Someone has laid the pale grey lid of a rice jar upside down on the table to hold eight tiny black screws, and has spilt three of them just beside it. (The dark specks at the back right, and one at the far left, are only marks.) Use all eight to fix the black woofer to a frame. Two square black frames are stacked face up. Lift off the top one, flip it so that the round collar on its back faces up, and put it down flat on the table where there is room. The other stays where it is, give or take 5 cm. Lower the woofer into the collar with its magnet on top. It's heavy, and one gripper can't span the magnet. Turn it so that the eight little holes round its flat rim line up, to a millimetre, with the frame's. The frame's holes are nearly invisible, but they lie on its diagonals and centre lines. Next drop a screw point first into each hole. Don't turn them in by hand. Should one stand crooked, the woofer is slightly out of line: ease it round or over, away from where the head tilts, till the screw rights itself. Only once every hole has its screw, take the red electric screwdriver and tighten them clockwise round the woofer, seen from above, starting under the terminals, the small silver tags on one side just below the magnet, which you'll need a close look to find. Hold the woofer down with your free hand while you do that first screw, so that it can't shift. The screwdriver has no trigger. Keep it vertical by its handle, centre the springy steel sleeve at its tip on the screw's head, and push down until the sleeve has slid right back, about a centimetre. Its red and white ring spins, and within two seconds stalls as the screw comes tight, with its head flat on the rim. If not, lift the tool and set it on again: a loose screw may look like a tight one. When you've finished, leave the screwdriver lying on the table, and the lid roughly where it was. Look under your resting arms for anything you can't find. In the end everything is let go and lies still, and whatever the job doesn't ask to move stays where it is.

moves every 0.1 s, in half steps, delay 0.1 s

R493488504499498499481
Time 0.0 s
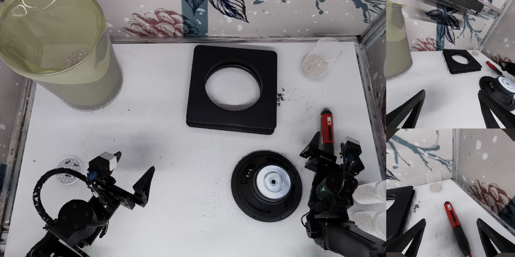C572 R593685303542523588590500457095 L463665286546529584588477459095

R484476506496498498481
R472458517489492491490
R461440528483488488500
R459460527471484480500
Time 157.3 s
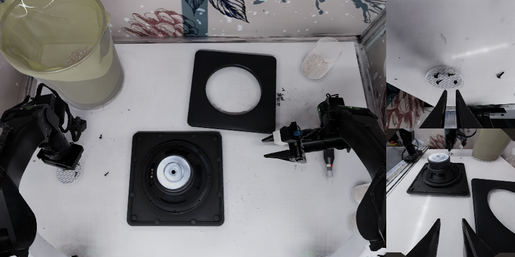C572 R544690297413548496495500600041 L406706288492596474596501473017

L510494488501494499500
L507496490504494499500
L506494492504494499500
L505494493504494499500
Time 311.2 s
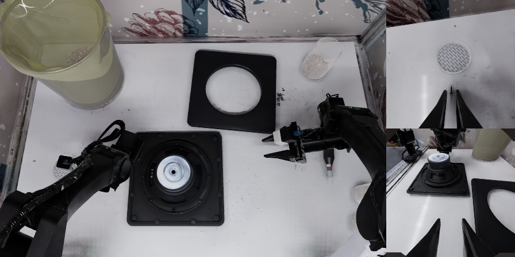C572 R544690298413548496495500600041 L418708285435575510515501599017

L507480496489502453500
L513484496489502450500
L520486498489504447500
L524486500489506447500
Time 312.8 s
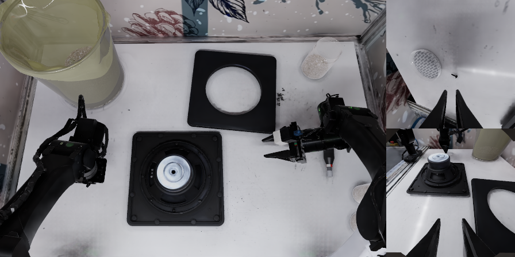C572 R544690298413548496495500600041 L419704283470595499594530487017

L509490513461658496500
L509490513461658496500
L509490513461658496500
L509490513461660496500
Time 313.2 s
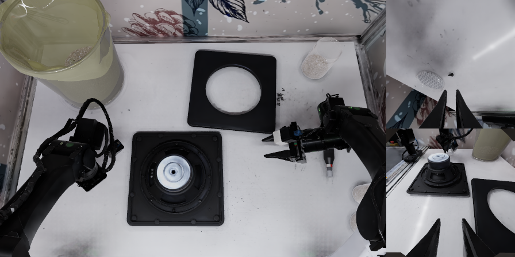C572 R544690298413548496495500600041 L419704282470595500550516415017

L509490513461660496500
L509496513473616495500
L509502513486572494500
L509504513496536493500
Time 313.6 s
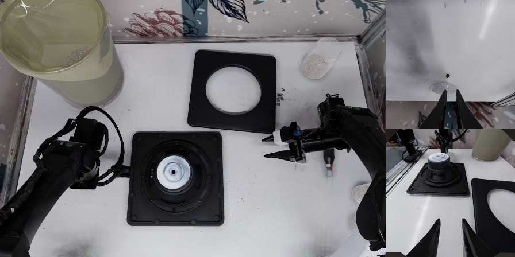C572 R544690298413548496495500600041 L419704282470595500492498400017

L509508513502520493500
L509514510503510492500
L508516506503506492500
L508514506502504493500
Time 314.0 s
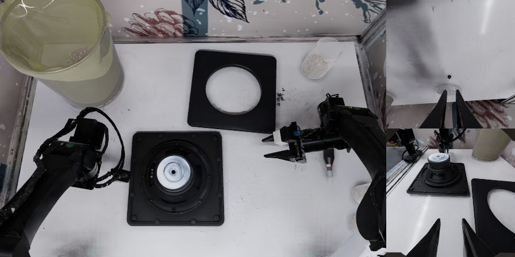C572 R544690298413548496495500600041 L419705283470595502486498401017

L508510506502504493500
L508508506502502493500
L510508505502502493500
L508508503502502493500
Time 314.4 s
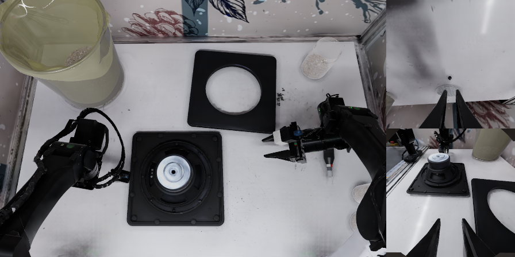C572 R544690298413548496495500600041 L419705283470595503485498401017

L508508503502502493500
L507506502499502493500
L506504503
L504502502
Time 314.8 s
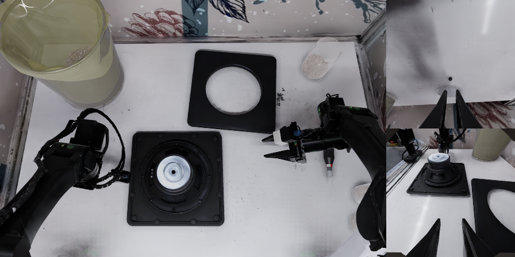C572 R544690298413548496495500600041 L419706284471596503484499401017

L503502503
hold
hold
hold
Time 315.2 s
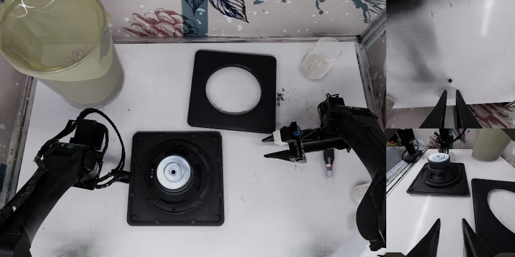C572 R544690298413548496495500600041 L420707283473596502484498401017

L500496503
L500496503
L500504503
L498514504
L498520504
L497524503
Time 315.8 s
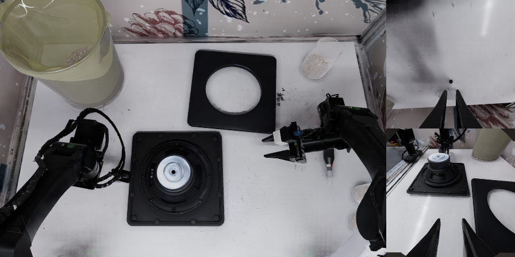C572 R544690298413548496495500600041 L420708284473596503484498401017

L497522497
L499522493
L499522490
L499524490
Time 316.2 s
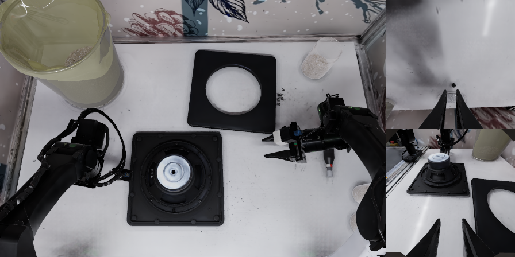C572 R544690298413548496495500600041 L420710285473596504484499401017

L499524490
L499522490
L498516491
L499512490
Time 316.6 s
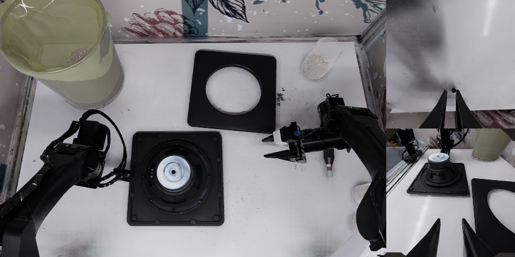C572 R544690298413548496495500600041 L420712285473596504484499401017

L499510490
L498510489
L499510487
L499510487
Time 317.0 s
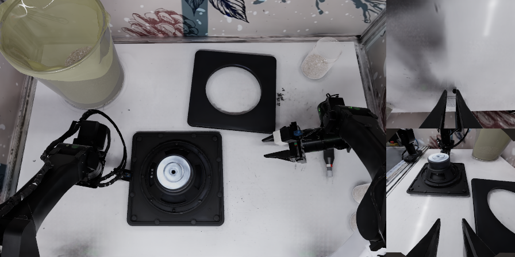C572 R544690298413548496495500600041 L420712286473596504484500401017

L499508490
L499504496
hold
hold
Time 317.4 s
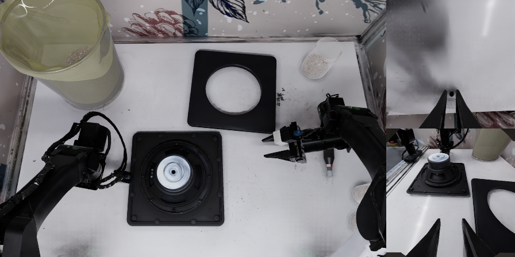C572 R544690298413548496495500600041 L420713284473596503484499401017

L500500497500502500483
L499500499501502501483
L500500497500500500494
L500500497500500500494
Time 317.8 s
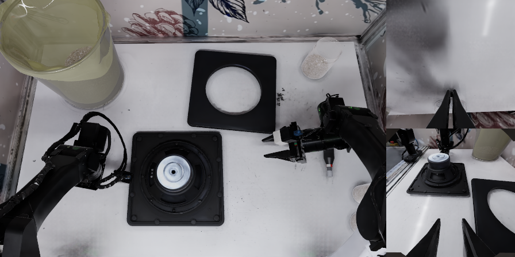C572 R544690298413548496495500600041 L420713284473596503484499401007

L500500497500500500494
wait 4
L499484490
L498470483
L502456487
L506444497
L518446513507496493494
L527446527513494485494
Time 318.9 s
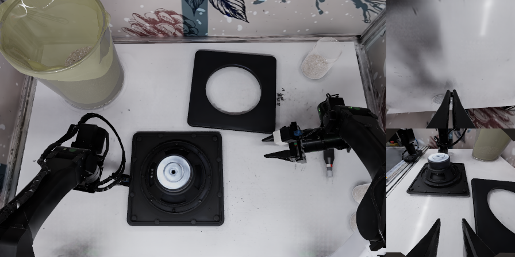C572 R544690298413548496495500600040 L419709282473596502484497401007

L541452530519488474494
L548454532524484464494
L553458530526482457494
L555458533529480454494
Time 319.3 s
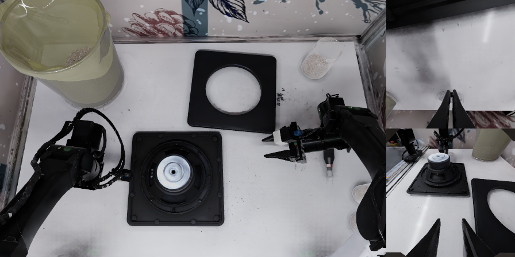C572 R544690298413548496495500600040 L424705284483598507487505401007

L555460533527480450494
L557464529526480449494
L560464529522482447494
L562464532521484446494
